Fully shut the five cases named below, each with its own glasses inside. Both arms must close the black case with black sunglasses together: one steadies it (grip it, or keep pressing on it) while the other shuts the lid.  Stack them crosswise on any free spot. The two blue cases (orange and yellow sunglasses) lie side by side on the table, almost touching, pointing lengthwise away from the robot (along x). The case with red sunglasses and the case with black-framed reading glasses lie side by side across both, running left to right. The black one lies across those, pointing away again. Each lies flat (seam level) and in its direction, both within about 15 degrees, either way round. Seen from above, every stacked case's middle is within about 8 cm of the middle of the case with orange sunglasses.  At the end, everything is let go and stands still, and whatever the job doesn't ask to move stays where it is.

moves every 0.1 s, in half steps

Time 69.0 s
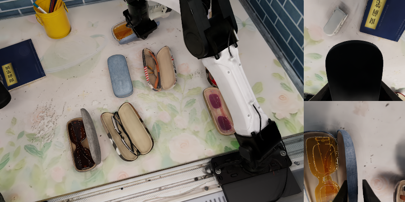C560 R492664411500596527555522419016 L393645348507600503571493570063

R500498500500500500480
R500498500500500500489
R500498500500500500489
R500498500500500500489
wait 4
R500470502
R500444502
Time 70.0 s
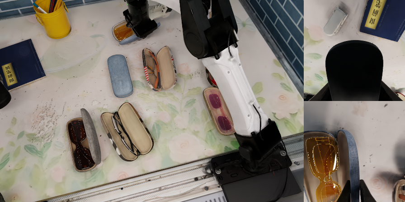C560 R492663411501597526555521419012 L393645348507600503571493570063

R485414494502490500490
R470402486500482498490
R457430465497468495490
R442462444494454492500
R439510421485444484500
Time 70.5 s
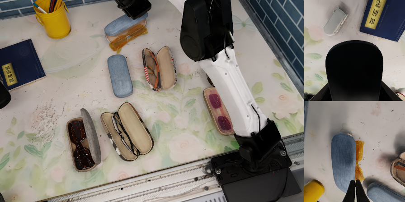C560 R485645409495595531564526428000 L393645348507600503571493570063

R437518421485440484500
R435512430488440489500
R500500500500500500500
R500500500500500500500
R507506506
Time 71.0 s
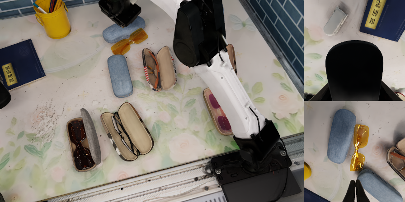C560 R479643401495596527577522439000 L393645348507600503571493570063

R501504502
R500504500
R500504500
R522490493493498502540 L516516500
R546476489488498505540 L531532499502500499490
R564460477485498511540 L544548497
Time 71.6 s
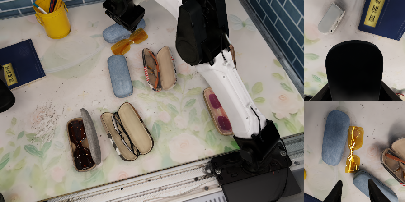C560 R483644400497597523576518438043 L396649348507600502572493569063

R573438473485496517540 L546548499507498498490
R570430468485494519540 L544544505511498497490
R539446475489492518523 L530528512513496499490
R535464466487490517507 L528530511513496499490
R543478453482490516500 L529534509511496499490
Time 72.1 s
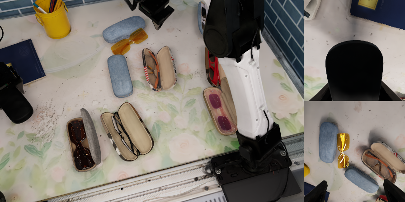C560 R497634396490598517574519435089 L404658346508600503573492568063

R555474444479492517500 L537546501509496496490
R541466461487494517500 L529534501509496496490
R540462454489494520500 L519538505509496498490
R539470444488492522500 L511542513511496499490
R547474433484492523500 L510554511509496498490
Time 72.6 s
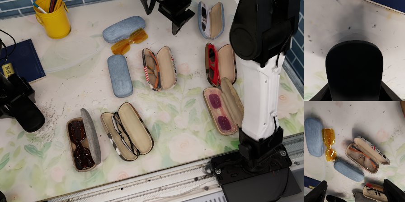C560 R509629387483598508572518433089 L408667343510599505572490569063

R532476452489492520500 L510546509506496500490
R529474451492492523500 L506532510
R530482437490492524500 L503520511
R538486423485492525500 L500514506
R528482445490494522500 L502514500
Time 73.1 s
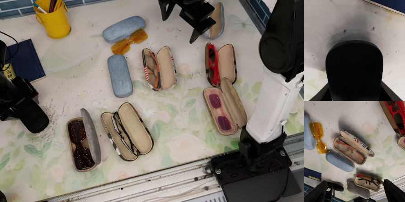C560 R519625377473596503570522432089 L409670345510599508571487569063

R523482442494494525500 L502516499
R519492431491492527500 L503514497
R526496420489494528500 L501510496
R517488440494494525500 L501510496
R507490446496494524500 L501508496
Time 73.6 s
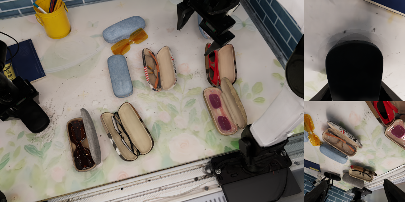C560 R527624365463593500567526430089 L409671345510599508571487569063

R500496451494492523500 L501508496
R502502451495494521500 L501508496
R500500459495494519500 L501508496
R496498466498494518500 L501508496
R495496472498494518500 L501508496
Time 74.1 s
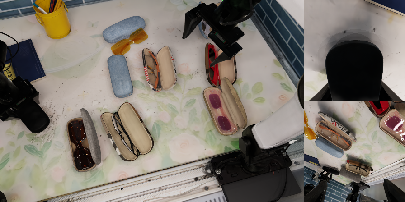C560 R529624357457590498565529430089 L409671345510599508571487569063

R494498476498496516500 L501508496
R494498476498496516500 L501508496
R494498476498496516500 L501508496
R495498478498496516500 L501508496
R492498484499496514500 L501508496
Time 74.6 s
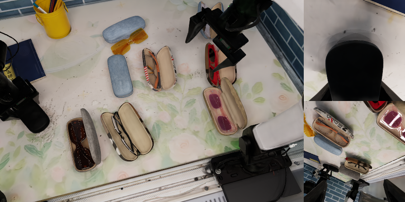C560 R531624354453588498563532429089 L409671345510599508571487569063

R491496487497494512500 L501508496
R488496491498494510500 L501508496
R489496493498496510500 L501508496
R489496493498496510500 L501508496
R489496493498496510500 L501508496
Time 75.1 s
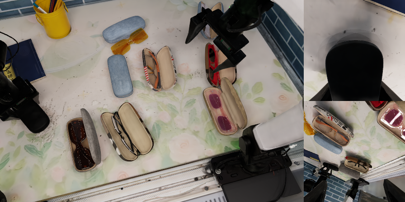C560 R530624353452587497563533430089 L409671345510599508571487569063

R491498494498496508500 L501508496
R493500494499498506500 L501508496
R497502495 L501508496
L501508496
L501508496
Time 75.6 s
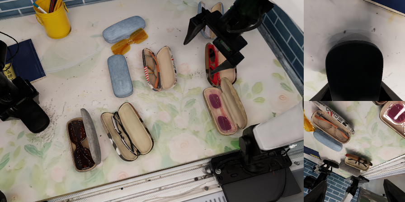C560 R529624352449586495563534430089 L409671345510599508571487569063

L501508496
L501508496
L501508496
L501508496
L501508496
L501508496498502500528
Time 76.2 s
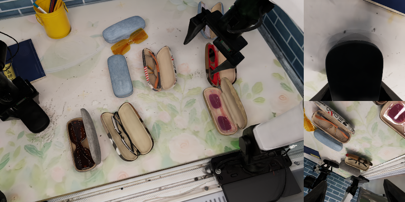C560 R530624352449586496563534430089 L409671345510599508571487569066

L501508496498502500528
L501506496498500500520
L500496500
L500494502
L500492502
L500476500
L498458500
L498438500
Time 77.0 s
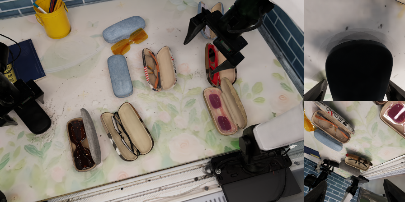C560 R530624352449586496563534430089 L409672343510599505571489570088

L495418505
L497404520508504500500
L500400527511508499500
L508412543514518495500
L517424556518526492500
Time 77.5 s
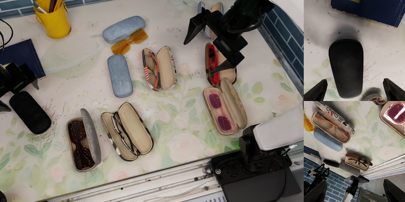C560 R530624352449586496563534430089 L410658349512599510573484567088

L522434561518530492500
L526446568520536493500
L532454572520538493500
L528462563518534492500
L531458567520536493500
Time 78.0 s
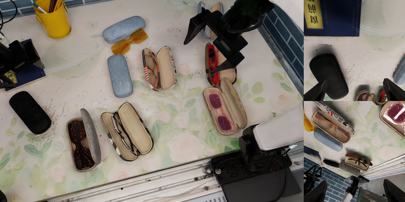C560 R530624352449586496563534430089 L415649362519596519583474549088

L534454572525538492500
L529458565522534493500
L533458566526536494500
L536456571528540495500
L532462563526534496500
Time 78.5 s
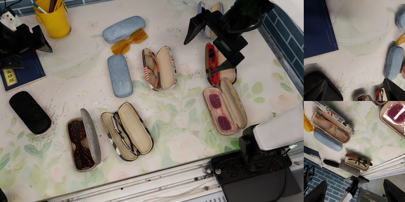C560 R530624352449586496563534430089 L421644374528592526589465528088

L536458569530536495500
L540456572532540496500
L530460563528532495500
L536456569534536496500
L540454570536538497500
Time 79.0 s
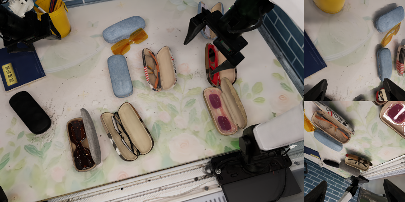C560 R530624352449586496563534430089 L428639383536588532592460506088

L550450580542544496500
L555448586547548495500
L556448580548548496500
L555448578548548496500
L556448574550548496500
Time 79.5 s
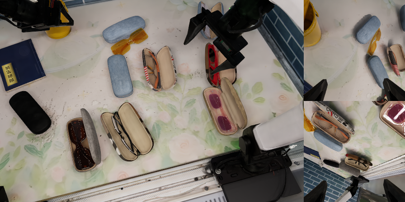C560 R530624352449586496563534430089 L437634396547579539588460474088

L558448572552548497500
L560452566552548497500
L560454564554548497500
L561456561556546497500
L560458558556546497500
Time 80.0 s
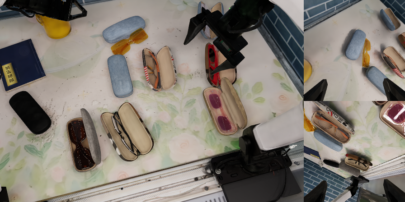C560 R530624352449586496563534430089 L448631405559569542577469444088

L559462554558544498500
L559466552560544498500
L556490541560542498500
L554512532562542499500
L538542522548532497500
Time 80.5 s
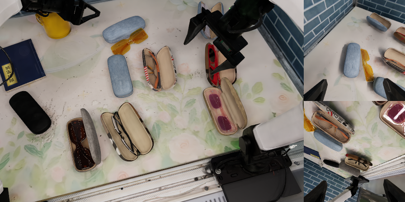C560 R530624352449586496563534430089 L458634409570557544561486422088

L523560516535520498500
L512558517528512497500
L508538518523508498500
L507528520523508498500
L506522518521508497500
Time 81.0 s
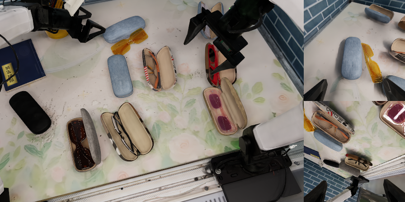C560 R530624352449586496563534430089 L459648409572554544557492418088

L507522514517506496500
L505524512515506498500
L505520512513506497500
L505514512513506497500
L504510509511506497500
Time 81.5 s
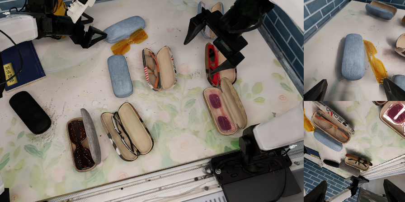C560 R530624352449586496563534430089 L460654410572553545557494418088

L504510507511506499500
L504510507509504498500
L505512505509504498500
L503510505509504498500
L502504507509504498500
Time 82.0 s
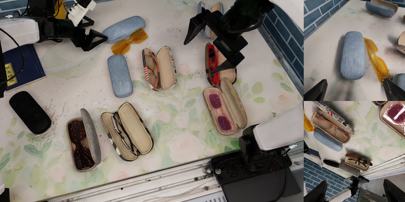C560 R530624352449586496563534430089 L460656410572552546556494418088

L504500507509504498500
L504496507509504498500
L504496507509504498500
L502496507509504498500
L503496505507504498500
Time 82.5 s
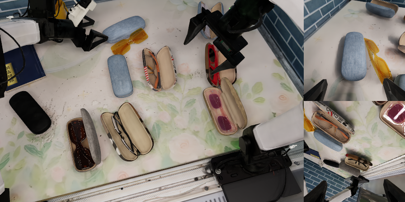C560 R530624352449586496563534430089 L460656410573551546556496417088

L501496502504504499500
L501496502
hold
L500496502
L499494504
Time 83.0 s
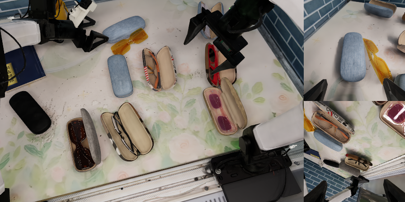C560 R530624352449586496563534430089 L460657410574550546554496416088

L499494504
L499494504
L499494504
L499494504
hold
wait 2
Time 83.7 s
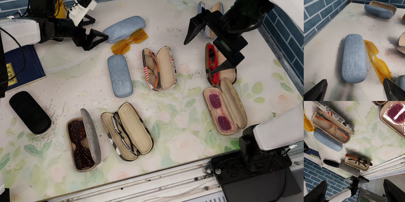C560 R530624352449586496563534430089 L460656411574550546554497416088

L499504498
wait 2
L503512503500500500489
L509524506500500500489
L517538515500500500493
L525544523
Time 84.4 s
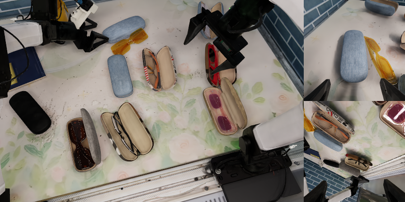C560 R530624352449586496563534430089 L461661411574551545554495416078

L524526520
L525516523
L525506525506496500500
L523504531506494500500
L517506523504494501500
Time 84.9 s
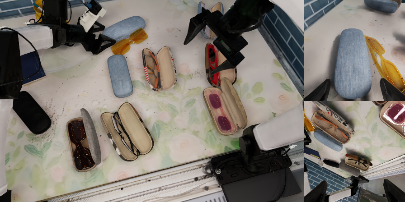C560 R530624352449586496563534430089 L466666414575550544552496415078

L514508520502494500500
L512506519502494500500
L511504521504494501500
L514504520504494501500
L516506518
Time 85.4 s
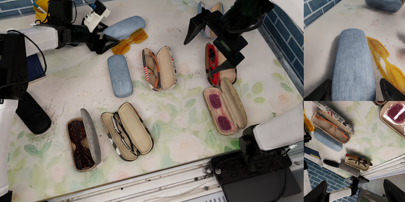C560 R530624352449586496563534430089 L469668416575550544553496415078

L516504518
L512502517
L505500514
L501498513
L499496512
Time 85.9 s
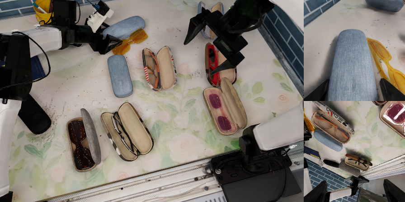C560 R530624352449586496563534430089 L471669417575550544553496415078

L500496510
L500496510
L500498508
L500498506
hold
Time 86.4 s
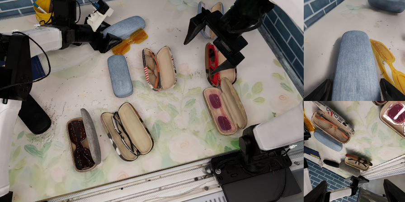C560 R530624352449586496563534430089 L470668418573550546555497416078

hold
hold
hold
hold
L500500500500502500468
L500500500500502500468
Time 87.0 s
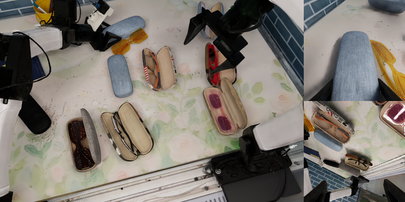C560 R530624352449586496563534430089 L471668419573550547555498416062

L500502498498502500483
L499502496498502500485
L499502496498500500485
L499502496498500500485
L499502496
L499502496
L499502496
L499502496
L499502496
L499502496
L499502496
L501502496
L501502496
L499502496
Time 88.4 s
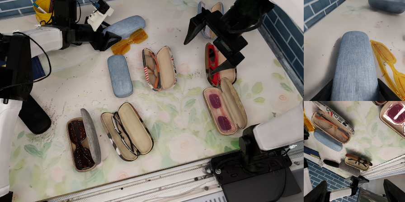C560 R530624352449586496563534430089 L471668419573549547555498416062

L499502496
hold
hold
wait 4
L498490500
L497480503
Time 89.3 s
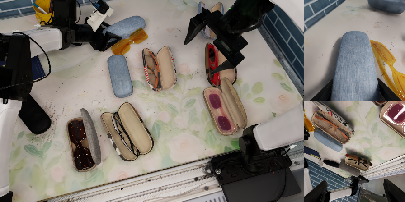C560 R530624352449586496563534430089 L471668418574549546555497416062

L497470505
L495458511
L495436511
L497412514
L505380495511498505490
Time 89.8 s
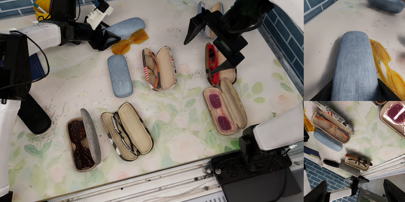C560 R530624352449586496563534430089 L470667416573554542555491417062

L511350480520494511490
L511358490525494508490
L520364484531496508490
L524388479533496508490
L517418463527494509490
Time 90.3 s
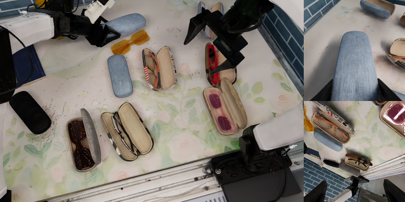C560 R530624352449586496563534430089 L472653405567560543558494418062

L522416462531492510490
L525404467537492507490
L525394473540492506490
L527392476540492504490
L525398473541492502490
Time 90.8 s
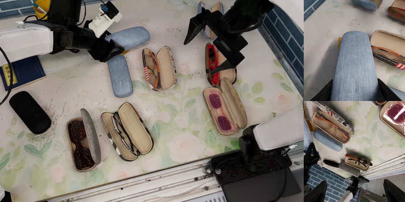C560 R530624352449586496563534430089 L476650388561565545559502419062

L523408473537490501490
L526414469535490500490
L528414470535490500490
L528416472535490498490
L528416470535490498490
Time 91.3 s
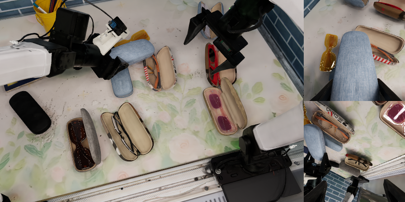C560 R530624352449586496563534430089 L481647371555568549559509420062

L530418470535488498490
L530422472533488498490
L534424471532488496490
L536426470532486496490
L536428472532486494490
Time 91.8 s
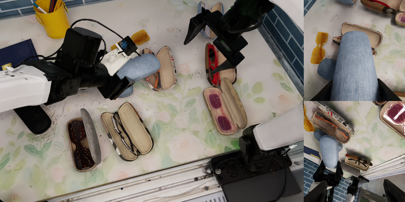C560 R530624352449586496563534430089 L486646355549569553559518421062

L540428471531486493490
L542428471531486493490
L543428476531484493490
L550434473529484493490
L553440478527482492490
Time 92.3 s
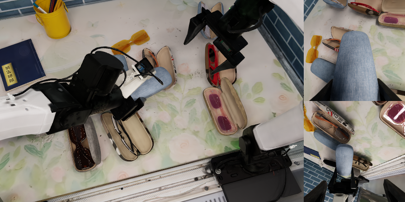C560 R530624352449586496563534430089 L494644341545568558558527423062

L550446481523482491490
L535446498521482491490
L537448517519482488490
L542450529518484486490
L551448535518486484490
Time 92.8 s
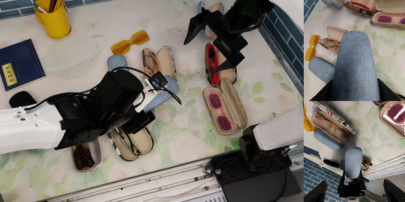C560 R530624352449586496563534430089 L499645335540568561559532426062

L557448535518490484490
L553444534518490484490
L551442535519490482490
L549444535517492482490
L547446534517492482490
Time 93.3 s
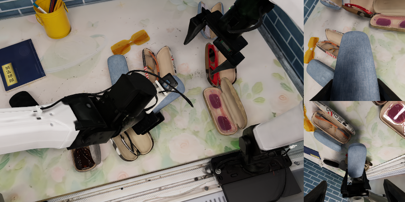C560 R530624352449586496563534430089 L503646335538568562560533427062

L550446533517492482490
L548444532517492482490
L543442533517492482490
L535442533515492481490
L533444533515492481490
